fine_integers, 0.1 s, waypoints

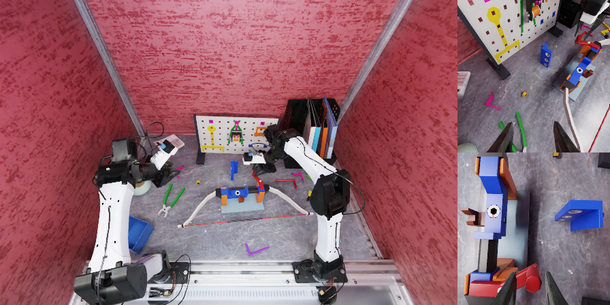R 375 -74 154, -7 50 -87, 99 14 0, 29. L 290 255 295, 55 -54 -64, -71 -70 -1, 44. Camera -111 64 879, 63 -2 -77, -1 -100 2
37515,-7384,15389,-17738,-20421,-4769,2946,28966,25525,29519,23856,-10019,11254,4410

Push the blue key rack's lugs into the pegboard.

37499,-7990,16214,-17893,-20372,-4770,3020,29038,25545,29458,23887,-9981,11307,4358
